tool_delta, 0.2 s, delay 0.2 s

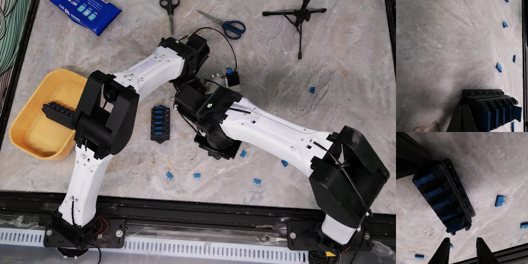R 32 784 211, 4 100 -2, 90 -5 -43, 30. L 29 826 308, 57 69 -44, 8 -58 -81, 0. Camera 845, -3 95 31, 100 3 0

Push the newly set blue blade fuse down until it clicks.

R511490497503505500499 L484486507505493499501
